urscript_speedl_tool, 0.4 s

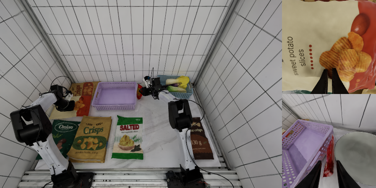R 6 720 649, -63 55 54, 77 37 52, 39. L -523 741 483, -4 96 27, 99 1 11, 6. Camera 801, 0 76 65, 100 0 0

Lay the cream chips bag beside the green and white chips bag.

speedl(in_tool([0.001, -0.001, 0.024, 0.00, 0.00, 0.00]), a=5) # right
rq_move(151) # right
speedl(in_tool([0.000, 0.000, 0.000, 0.00, 0.00, 0.00]), a=5) # left
rq_move(246) # left
